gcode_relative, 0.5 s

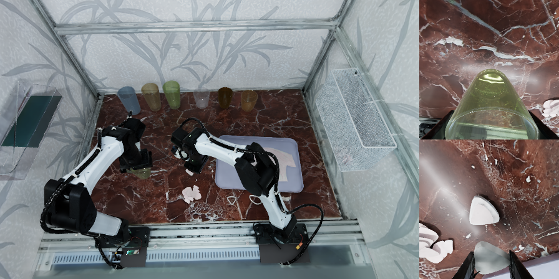R 268 16 55, 2 2 -100, 87 -49 1, 36. L 241 241 122, -1 0 -100, 21 -98 0, 72. Camera -132 -36 963, 51 0 -86, -2 -100 -1

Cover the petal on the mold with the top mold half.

T1 G91 G1 X16.4 Y24.1 Z-9.9 A-0.2 B0.5 C0.0 S23.6
T2 G91 G1 X0.0 Y0.0 Z0.0 A0.0 B0.0 C0.0 S51.9
